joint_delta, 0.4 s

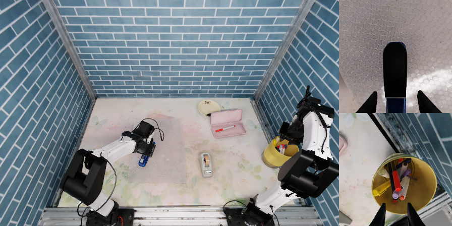R joints -32 96 96 -80 4 3, 275 -488 196, 9 -13 -99, -58 -81 5, 29. L joints -25 91 54 -32 -3 -5, 308 166 53, 33 -11 -94, -34 -94 -1, 57. Camera -131 50 887, 64 0 -77, 0 -100 0

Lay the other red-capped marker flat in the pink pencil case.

R486493487529481459501 L505524501508505509499
